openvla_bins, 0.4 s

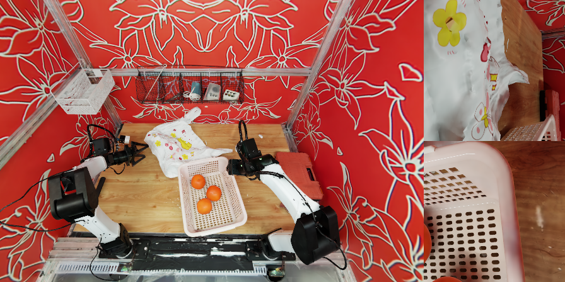R 102 131 825, -33 23 92, 94 12 31, 59. L -343 54 902, 76 -20 62, 43 -57 -70, 92. Camera 871, 0 -65 -76

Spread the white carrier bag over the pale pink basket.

117 100 149 120 118 143 165 128 134 133 123 129 121 254
